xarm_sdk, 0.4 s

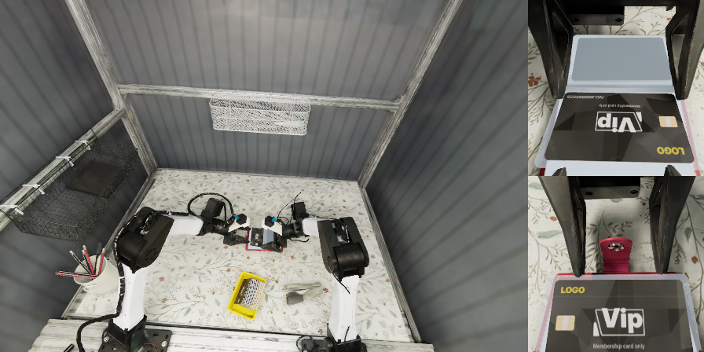R 371 -73 26, 0 87 -49, 100 0 1, 84. L 372 3 29, 3 -87 -49, -100 -3 -1, 55. Camera -78 -69 843, 70 1 -71, 5 -100 3
right.set_servo_cartesian([370.7, -73.1, 25.8, 179.2, -60.5, 90.9])
right.set_gripper_position(750)
left.set_servo_cartesian([372.3, 2.8, 29.5, -179.1, -60.7, -89.0])
left.set_gripper_position(490)

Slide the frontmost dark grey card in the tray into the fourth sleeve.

right.set_servo_cartesian([368.6, -73.2, 26.5, 178.6, -62.2, 91.8])
right.set_gripper_position(728)
left.set_servo_cartesian([371.2, -5.9, 25.1, -180.1, -60.1, -88.4])
left.set_gripper_position(495)
